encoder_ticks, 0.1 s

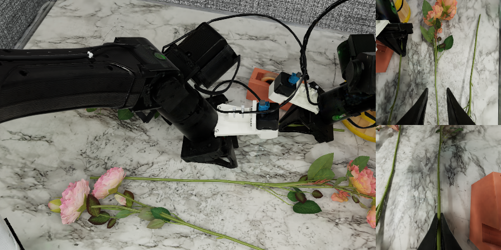R joints 15 134 97 -41 -44 -75, 419 -57 29, -6 70 -71, 99 10 2, 4. L joints -38 94 65 -35 20 41, 270 26 122, 13 -52 -85, -99 -14 -7, 31. Camera -116 -6 711, 58 15 -80, 26 -97 0
2224,3572,3149,1578,1544,1194,4,1619,3115,2787,1654,2273,2516,31

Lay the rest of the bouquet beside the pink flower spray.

2221,3587,3147,1553,1534,1191,0,1619,3117,2786,1651,2272,2520,31
